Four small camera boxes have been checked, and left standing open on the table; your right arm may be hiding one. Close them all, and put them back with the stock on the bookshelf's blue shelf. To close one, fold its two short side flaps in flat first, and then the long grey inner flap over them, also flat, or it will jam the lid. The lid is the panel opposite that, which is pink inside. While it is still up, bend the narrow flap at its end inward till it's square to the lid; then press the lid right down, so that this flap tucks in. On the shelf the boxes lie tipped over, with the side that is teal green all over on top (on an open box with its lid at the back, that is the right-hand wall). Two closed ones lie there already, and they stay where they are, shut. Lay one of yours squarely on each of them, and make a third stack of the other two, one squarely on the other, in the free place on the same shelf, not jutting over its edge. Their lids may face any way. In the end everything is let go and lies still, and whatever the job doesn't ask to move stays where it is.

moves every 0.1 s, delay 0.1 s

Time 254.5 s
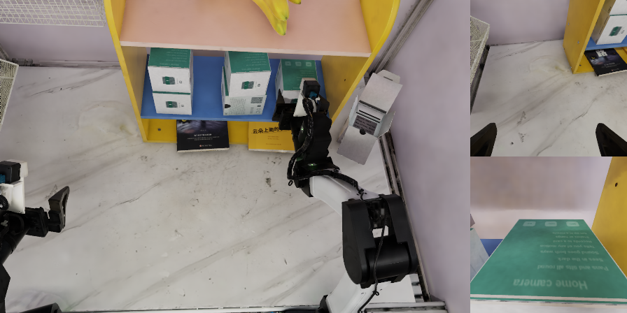C564 R553692388497514599600500503081 L417680318512548587599500486094

R501512500
R501512500
R501512500
R501511499
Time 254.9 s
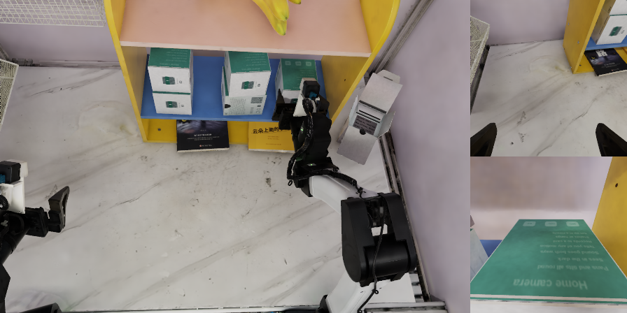C564 R553692389497513599600500503081 L417680318512548587599500486094

R501509498
R501508498
R501508498
R500508498
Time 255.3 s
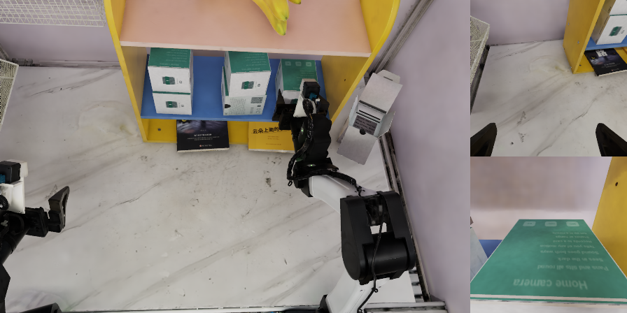C564 R553692389497512599600500503081 L417680318512548587599500486094

R500508498
R500507498
R500507499
R500507499
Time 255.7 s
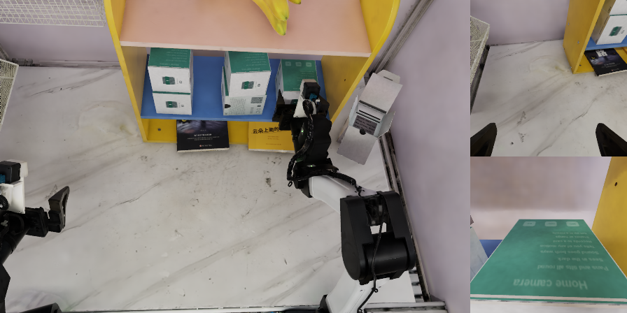C564 R553693389497512599600500503081 L417680318512548587599500486094

R500507499
R500507499
R500507499
R500507499
R500507499
R500507499
R500506499
R500506499
R500506499
R500506499
R500506499498500500514
R500506499
R500505499498500500496
R500495502502500500488
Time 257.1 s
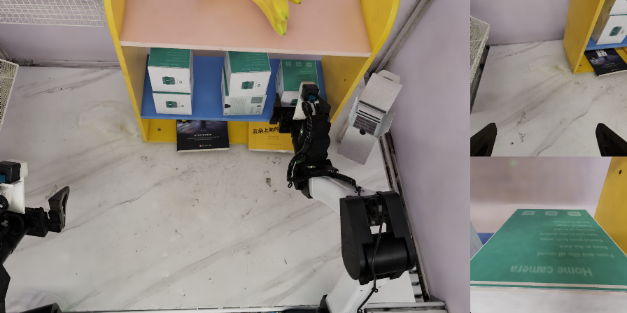C564 R553697388497518598600499503088 L417680318512548587599500486094

R500489503504500501494
R499489503504500501500
R499489503504500501500
R500489503504500501500
R500490503504500501511
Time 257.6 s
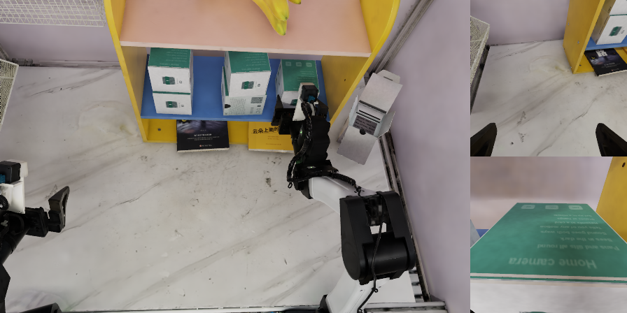C564 R553697388497518598600499503084 L417680318512548587599500486094

R499490503504500501511
R500491503503500501507
R500495502
hold
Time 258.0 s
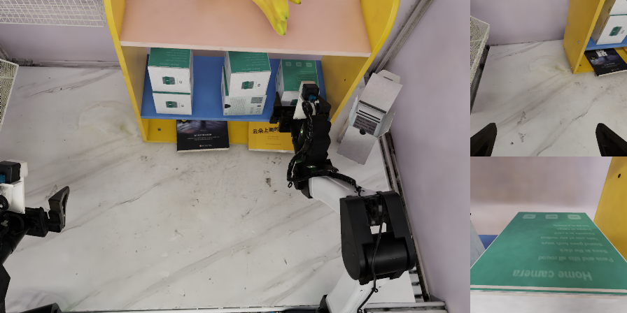C564 R553694388497514599600500503093 L417680318512548587599500486094

hold
R500502494
R500501488
R500501483
R501500478
R501494475
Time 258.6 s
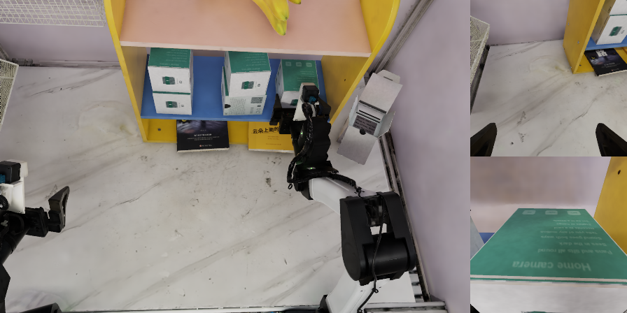C564 R553696386497516599600499503093 L417680318512548587599500486094

R501489474
R501488466
R501489459
R509493456499502502500
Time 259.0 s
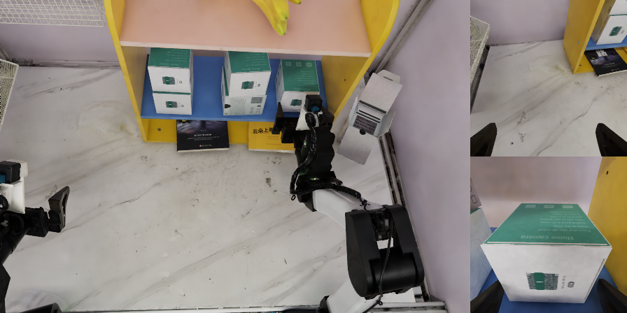C564 R554695377497516599600499503093 L417680318512548587599500486094

R517496457497504503500
R529503465493507505500
R538513470489509506500
R539519476486509506500
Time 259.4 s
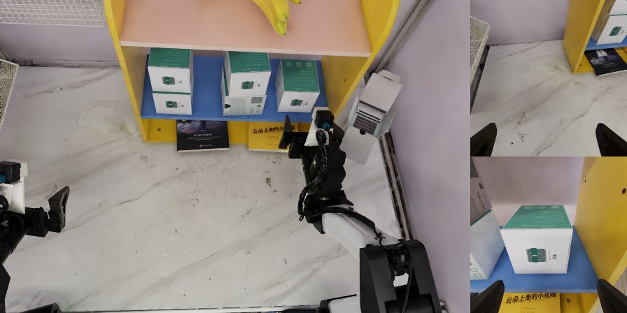C564 R561690367502516599600503498093 L417680318512548587599500486094

R538525479484508507500
R537526482483508508500
R535526484484507508500
R534523487485507508500
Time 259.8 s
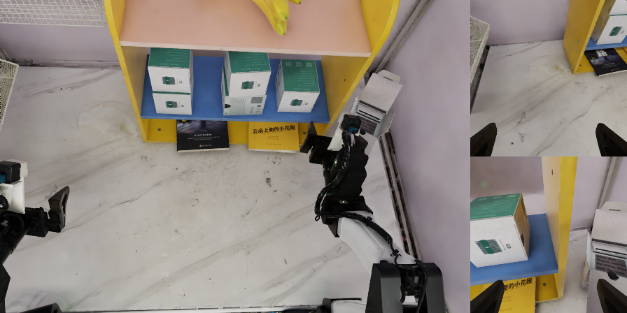C564 R574695364511527596599507487093 L417680318512548587599500486094

R532517490486506509500
R534513496488506509500
R535515499488506509500
R529519500488505508500
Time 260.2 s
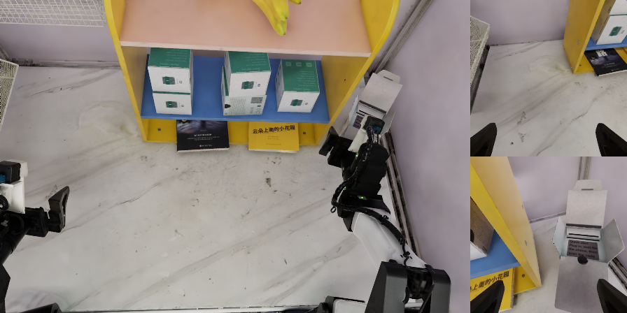C564 R589698363519539590596512475093 L417680318512548587599500486094

R522525502488503507500
R515524504490501506500
R512520505492501505500
R510516505494501504500
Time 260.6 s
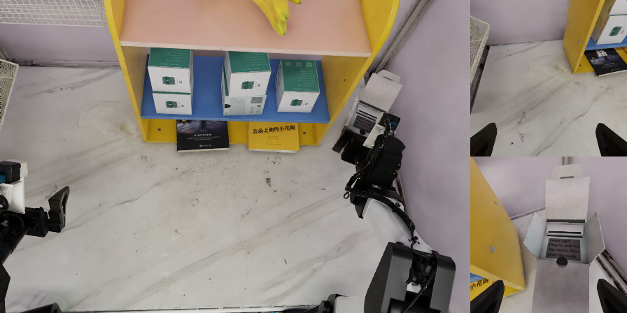C564 R597704365521548585594514469093 L417680318512548587599500486094

R507511503496501504500
R505509503497500503500
R504508502497500503500
R504508503497500503500
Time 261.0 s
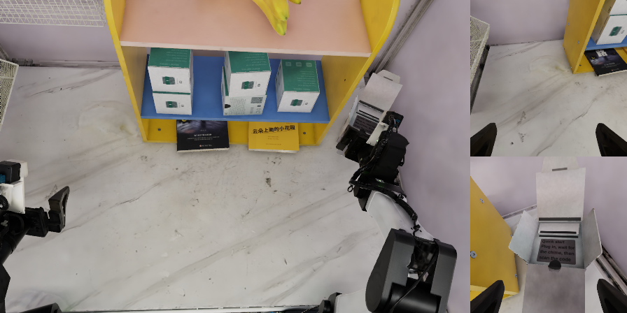C564 R600707367521550584594515468093 L417680318512548587599500486094

R504508503497500503500
R505508502497500503500
R503508501497500502500
R501507499497500502500
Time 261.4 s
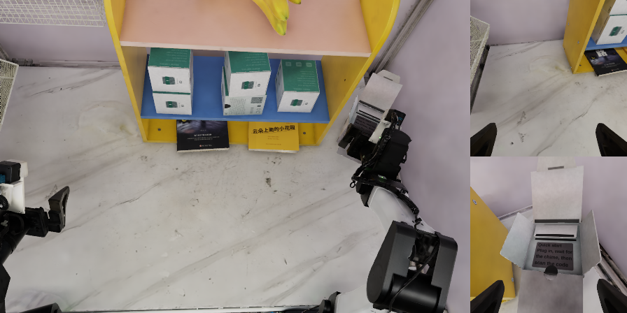C564 R602708369521551584593515467093 L417680318512548587599500486094

R499506498497500502500
R498504498497500502500
R498504498498500502500
R498504498
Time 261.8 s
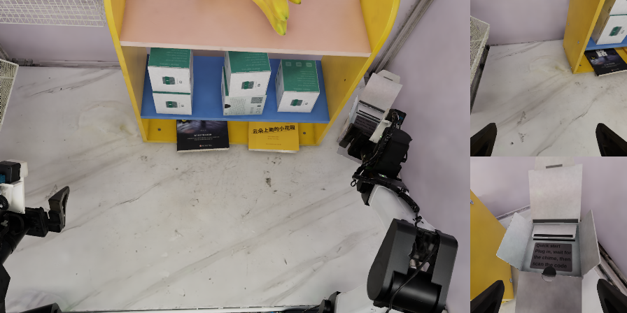C564 R602708369521551583593515467093 L417680318512548587599500486094

R498505497498500502500
R498505497
R498504498
R499503498
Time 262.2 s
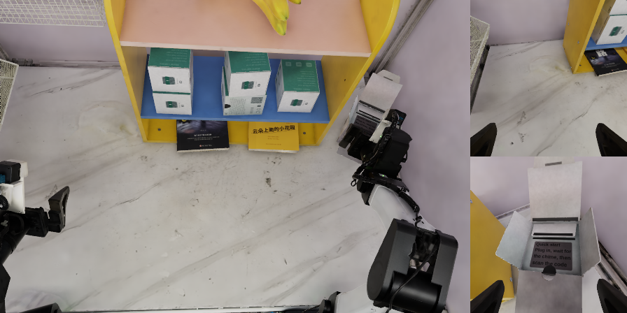C564 R602709369521553582593516467093 L417680318512548587599500486094

R499502499
hold
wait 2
R502507504
R504513509
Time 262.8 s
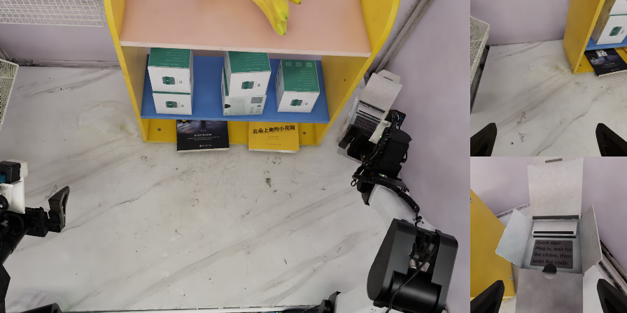C564 R602709369520553582593516467093 L417680318512548587599500486094

R506518513
R507514517
R504501517504501498500
R501492516505501498500
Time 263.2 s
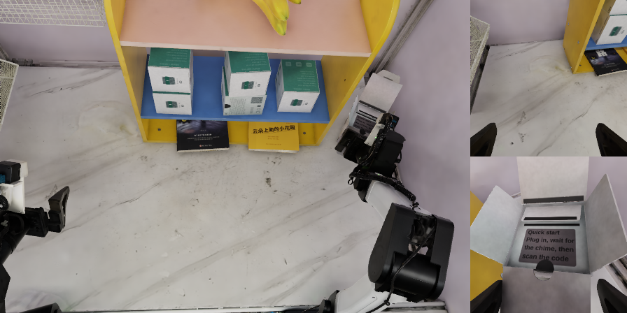C564 R603719371519558579593516466093 L417680318512548587599500486094

R498488514506501498500
R496489513505501498500
R496495513502503495500
R499499512500506491500
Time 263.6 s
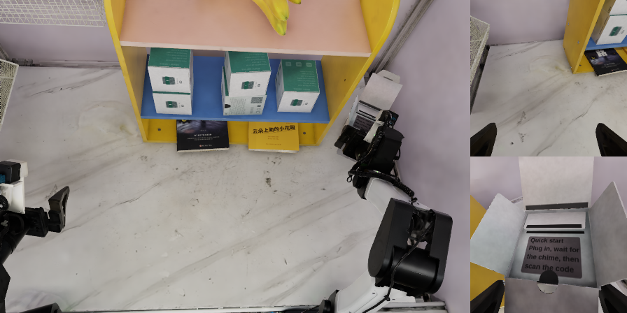C564 R602718373520556580593516466093 L417680318512548587599500486094

R503500512498509489500
R503501511497509488500
R506503512498508489500
R508506511499506491500
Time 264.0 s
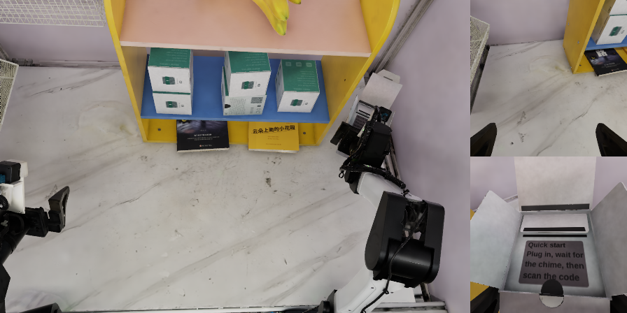C564 R602720376531556576590507458093 L417680318512548587599500486094

R510509510499505493500
R511508510500504493500
R509500509501503494500
R506494508502502494500
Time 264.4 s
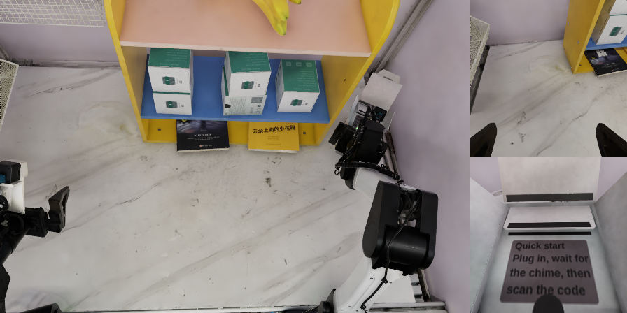C564 R604726378535558573589502455093 L417680318512548587599500486094

R504491507503501495500
R503491506503501495500
R502492505502501496488
R502493505502501496488
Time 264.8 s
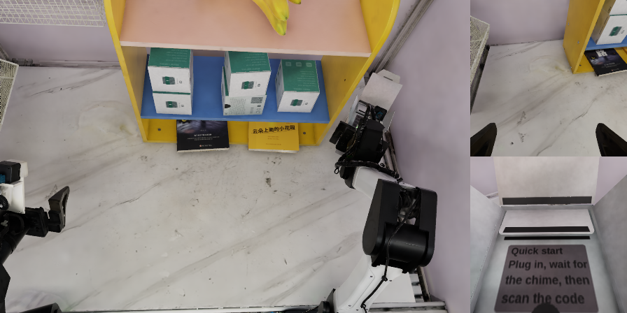C564 R605725378537557573589502454091 L417680318512548587599500486094

R502494504501500497493
R503495504
R502495503
R502495503
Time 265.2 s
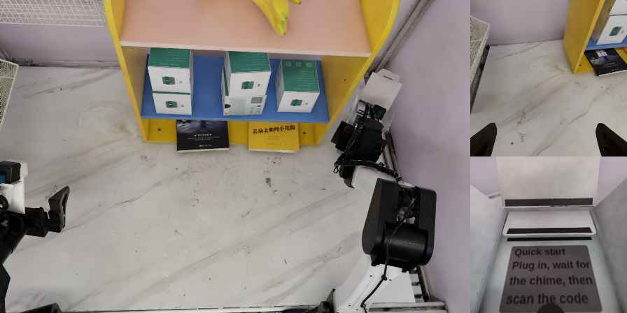C564 R605725379538557573589499455084 L417680318512548587599500486094

R501495502502501499485
R501496502502501499485
R501496502502501500488
R501496502502500500489
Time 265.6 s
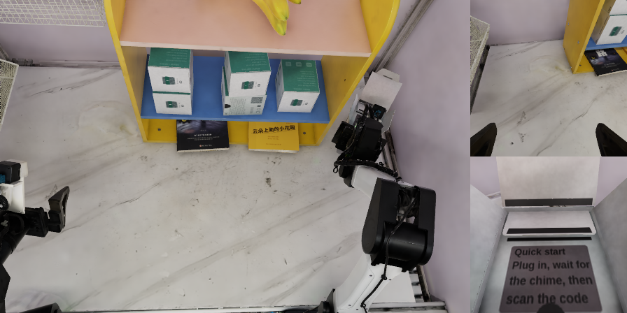C564 R605725379538556573589499454080 L417680318512548587599500486094

R501496502502500500489
R501496502502500500489
R500489500
R499481498
R498474497
R497467495
R498468496
R498470500504500500490
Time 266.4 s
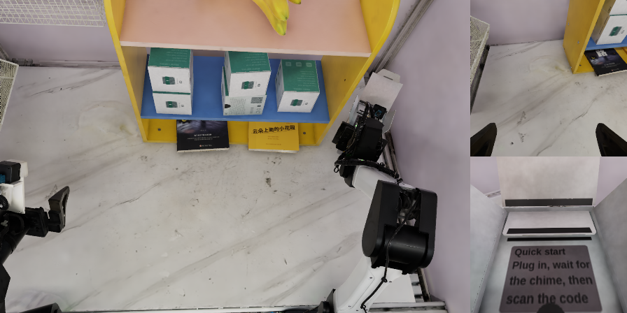C564 R605722377539558572589498454080 L417680318512548587599500486094

R498476501504500500490
R498481501
R498482500
R498481501503499500490
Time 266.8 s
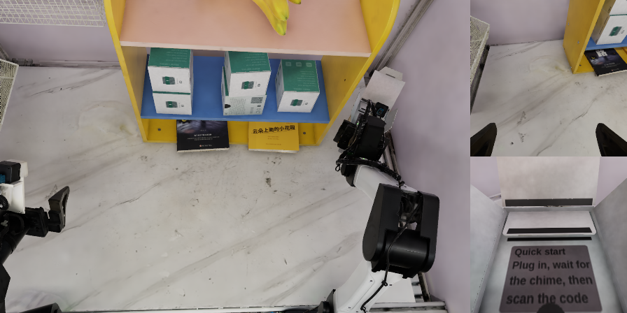C564 R605721377539558572589498454080 L417680318512548587599500486094

R498481502504499500490
R498485502503499500490
R498492502
R498499501
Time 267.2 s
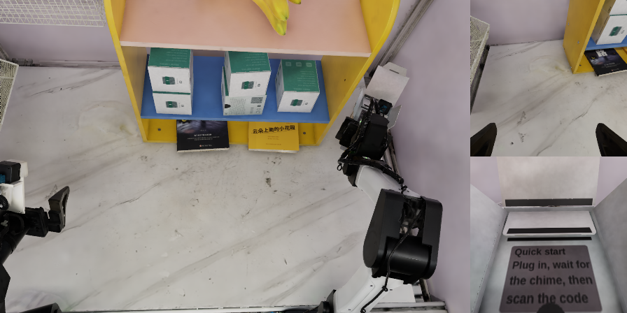C564 R605716378539554574589499454080 L417680318512548587599500486094

R498503500
R498504500
R499503500
R499502500
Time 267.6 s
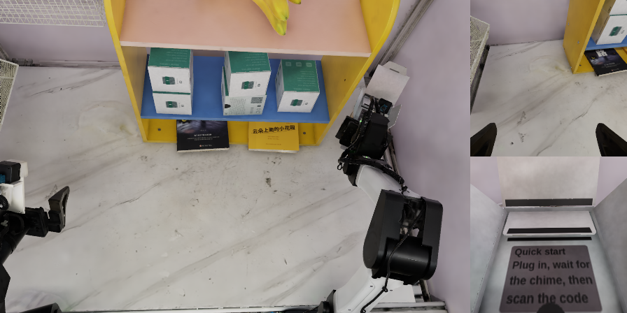C564 R605716378539555574589499454080 L417680318512548587599500486094

R499502500
hold
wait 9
R499495487500497500490
R498488473500494500490
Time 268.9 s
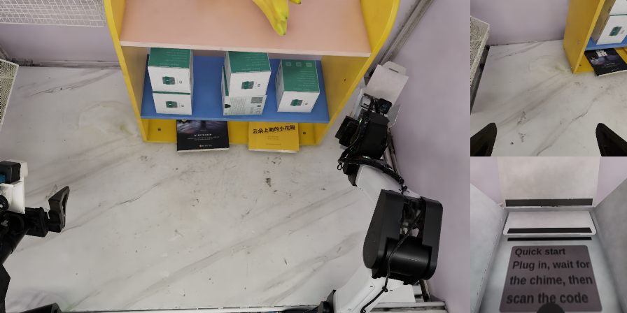C564 R604716378538555574589499455080 L417680318512548587599500486094

R497481461500491500490
R499481470501493499490
R500481471501492499490
R497487468499490499490
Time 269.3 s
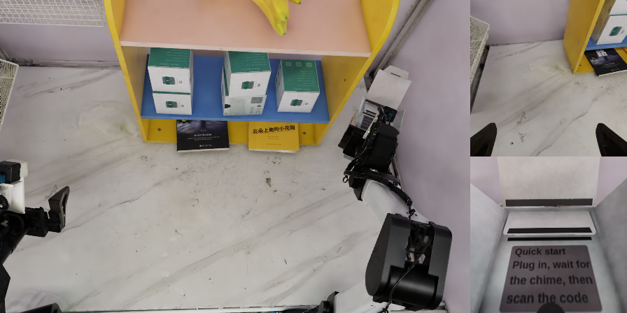C564 R604708369533553578592501461080 L417680318512548587599500486094

R495490458497489500490
R494488454496487500490
R491487455497485500490
R488491457497483500490
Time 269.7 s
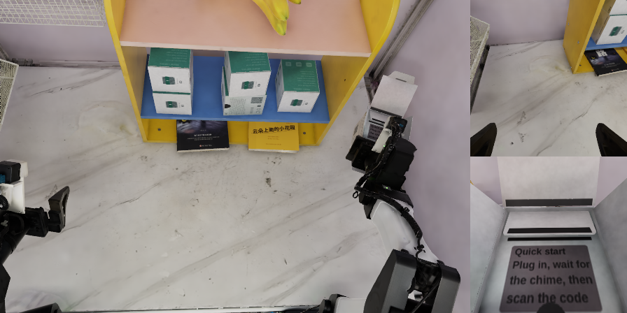C564 R603701356526552581595500469080 L417680318512548587599500486094

R480499457496479500490
R474505457495475501490
R475510467494478502490
R471514472495476502490
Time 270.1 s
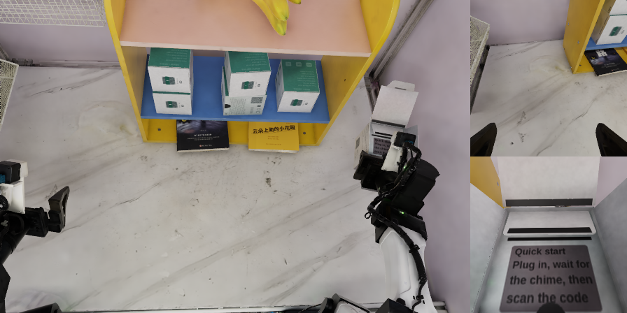C564 R601696344513552585599499485080 L417680318512548587599500486094

R466518474495473502490
R461524474496470502490
R458524475496468502490
R455526480497467503490
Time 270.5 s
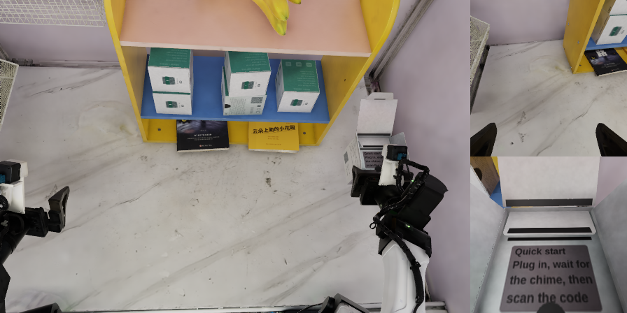C564 R593700338495554584600498508080 L417680318512548587599500486094

R454526482498466503490
R454529483498466504490
R454532484497467504490
R453534483497467505490
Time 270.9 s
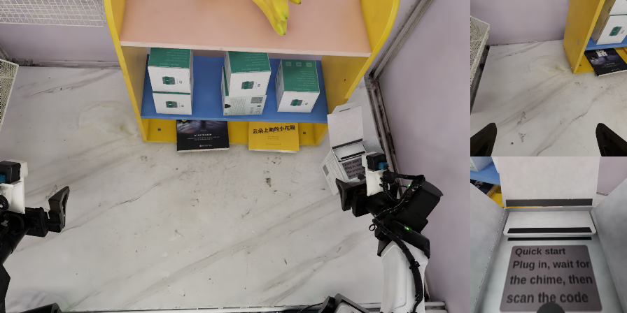C564 R584705336473555579593496535080 L417680318512548587599500486094

R452533482497467506490
R450532482497466506490
R450531481497466507490
R458530482498473507490
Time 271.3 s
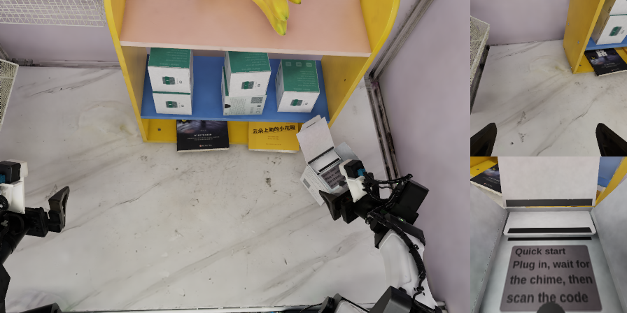C564 R573714334453557567580495560080 L417680318512548587599500486094

R467526484498479508490
R476522486499486508490
R481522486499490509490
R483518486498493509490
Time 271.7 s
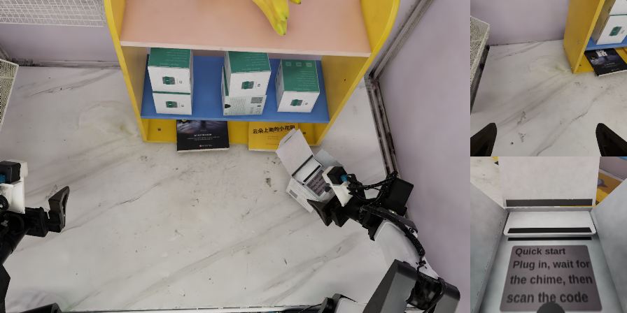C564 R569720333445558560571494570080 L417680318512548587599500486094

R484514487498494510490
R484508488498495510490
R484506487497495510490
R483506485496495511514
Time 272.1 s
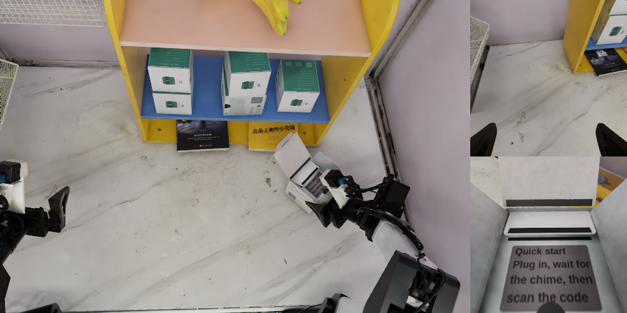C564 R569723333445558561570492571080 L417680318512548587599500486094

R483506485495495511500
R483506484495495511496
R484509483493496510489
R486511483492497509494
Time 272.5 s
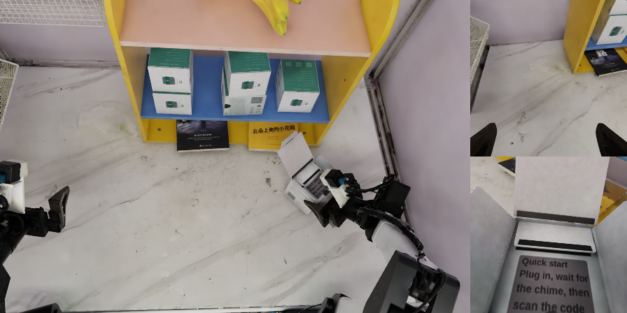C564 R568721333442554561568491573085 L417680318512548587599500486094

R489511485492498508500
R492510487492499506500
R495510489493500503500
R497509490493501502510
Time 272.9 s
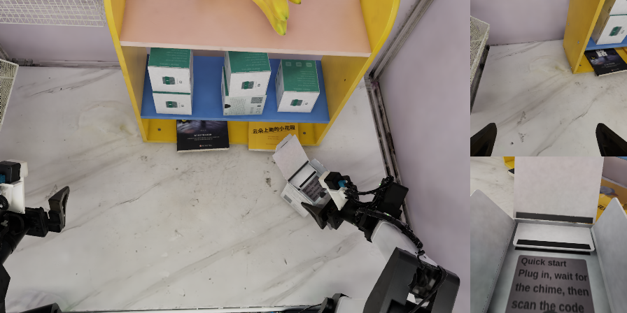C564 R565722332437551559566496575084 L417680318512548587599500486094

R499509492494501501511
R500507495495501500507
R504501502
R505498506502501496500
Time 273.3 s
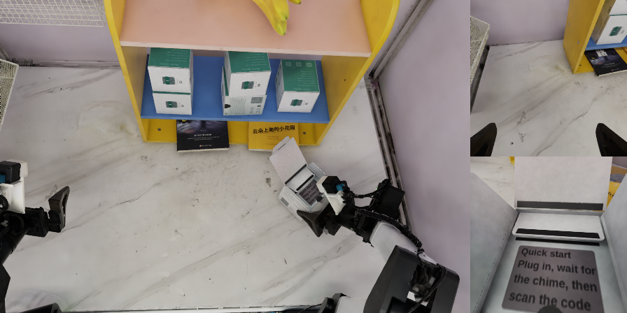C564 R563725328435553554566505575093 L417680318512548587599500486094

R505497507503501496500
R505496507504501497500
R504495507504500498500
R510488501504500498500
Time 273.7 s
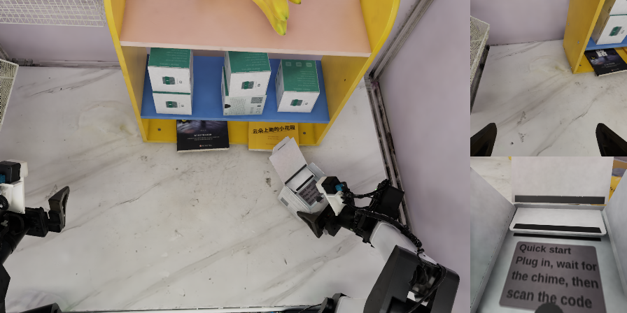C564 R564725328436555554567505574093 L417680318512548587599500486094

R516482494504500498500
R520477489503500499500
R520475484503499499500
R517475481503498501500
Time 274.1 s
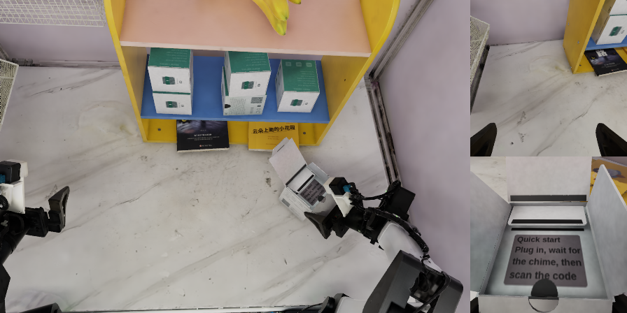C564 R570722326439557556569502573093 L417680318512548587599500486094

R515475479503497502500
R510474482500503502493
R504473486497510503493
R498475492495516503488
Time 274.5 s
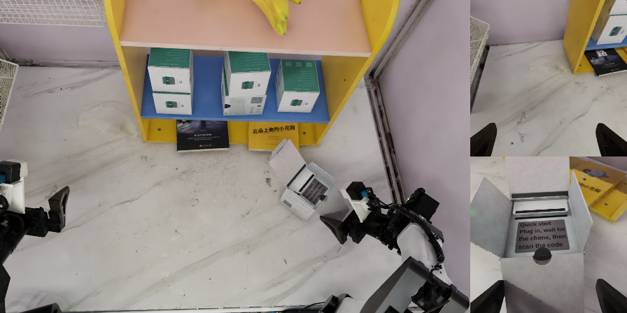C564 R576715322442557559571500570087 L417680318512548587599500486094

R497481497492521503492
R497491499488525504488
R498495502486527505491
R501495506487529504487
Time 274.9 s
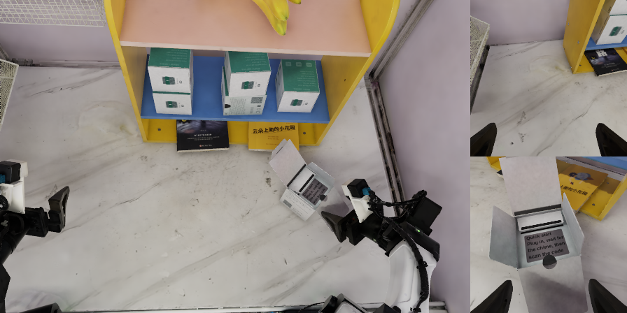C564 R574709320454561564583504556072 L417680318512548587599500486094

R503495507488530503491
R504495507488531502488
R506494507488532502492
R507493508489533501488
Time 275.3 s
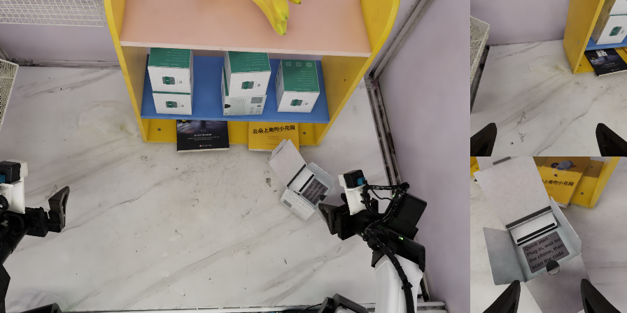C564 R571708321468569565593511535056 L417680318512548587599500486094

R509489509491534500491
R509483511492534499487
R509481511493534498491
R508481511493534498488
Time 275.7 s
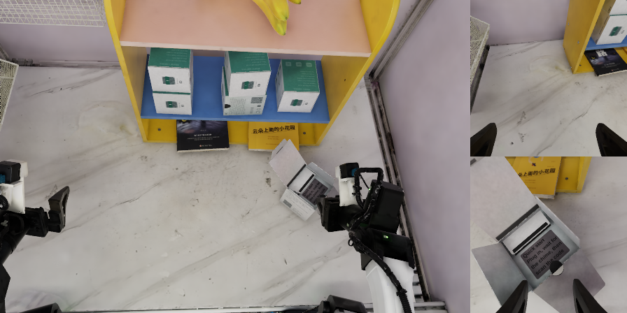C564 R569706323485577562599512509040 L417680318512548587599500486094

R507485510492534498492
R506486509492535498487
R504485508493535498491
R503484508494535498487
